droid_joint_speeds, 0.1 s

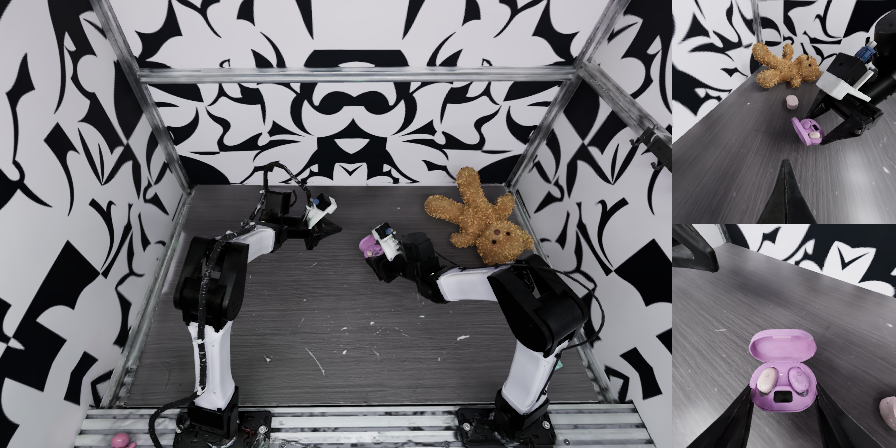R joints 29 108 50 25 -8 -5, 414 -57 67, 65 51 -56, 61 -79 -1, 58. L joints -13 118 77 4 57 32, 456 56 134, 22 -91 -35, -97 -24 3, 0. Camera -115 73 879, 62 -1 -78, -1 -100 1

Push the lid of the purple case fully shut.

[-0.06, 0.03, 0.05, 0.00, -0.11, -0.08, 0.45, -0.04, 0.04, 0.01, 0.06, -0.03, -0.04, 1.00]
